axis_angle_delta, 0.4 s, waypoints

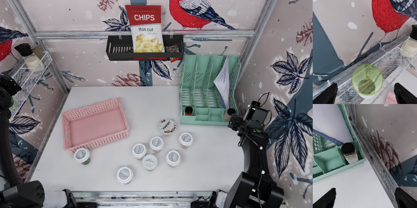R 331 -471 187, 66 -34 -67, -45 -89 0, 84. L 311 524 443, 57 73 -38, 78 -62 0, 85. Camera -124 -59 875, 64 0 -76, 0 -100 -1

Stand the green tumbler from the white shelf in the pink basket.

right position: 0.0 0.0 0.0; rotation: 0.02 0.33 -0.94 0.1; gripper: 8.5
left position: 2.7 2.2 -3.0
